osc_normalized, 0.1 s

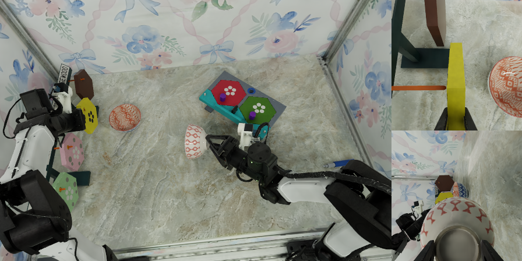R 334 -12 133, 69 69 -22, -10 -21 -97, 49. L 471 412 132, 62 -9 -78, -3 -100 9, 15. Camera 3 52 853, 47 -2 -88, -9 -100 -2

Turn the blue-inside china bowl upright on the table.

[0.002, -0.001, 0.000, 0.000, 0.000, 0.000, 0.85, 0.002, 0.001, 0.006, 0.000, 0.000, 0.000, 1.00]
